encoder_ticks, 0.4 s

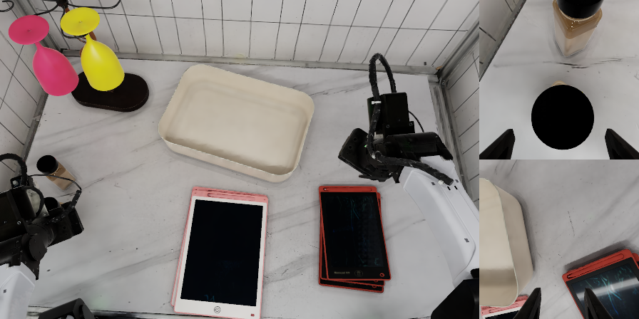R joints 9 92 75 -48 0 38, 377 -243 154, 40 7 -91, -43 -87 -26, 40. L joints 24 53 29 -35 -3 -3, 215 404 87, 47 24 -85, 45 -90 -1, 84. Camera 14 -3 877, 43 1 -90, 5 -100 1
2151,3098,2903,1497,2048,2481,40,2327,2653,2380,1655,2017,2012,84

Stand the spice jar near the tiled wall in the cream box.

2151,3098,2903,1497,2048,2481,40,2329,2700,2355,1758,2024,2018,85
